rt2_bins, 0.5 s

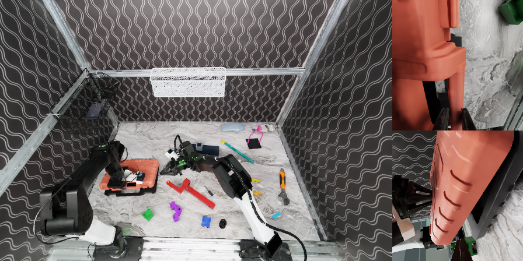R 319 161 73, -34 91 -24, 8 -23 -97, 0. L 233 327 103, -13 -1 -99, -99 -6 13, 17. Camera -82 -44 870, 66 4 -75, 3 -100 -3

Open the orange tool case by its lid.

0 127 133 125 128 128 128 255 142 129 149 126 158 128 222
